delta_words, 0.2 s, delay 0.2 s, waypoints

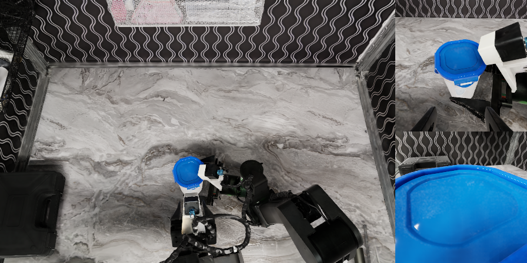R -34 834 229, -97 16 19, 19 1 98, 93. L -29 757 139, -8 46 88, 100 2 8, 54. Camera 911, -2 91 41, 100 2 0

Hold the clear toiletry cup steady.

R right 1 down 1 away 2 cw 2 tipright 1 L down 1 near 1 tipaway 0 close 1
